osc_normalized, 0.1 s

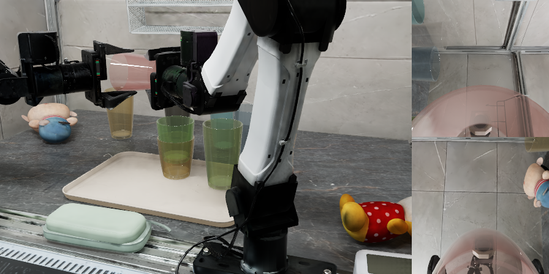R 276 -1 243, 58 81 0, 1 0 -100, 69. L 277 52 243, 78 -62 0, 0 0 100, 82. Camera -551 -403 403, 90 31 -31, 32 -95 0

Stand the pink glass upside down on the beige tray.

[-0.008, 0.005, 0.007, 0.008, -0.001, 0.016, 0.37, -0.012, -0.020, 0.007, -0.006, -0.001, -0.021, -1.00]
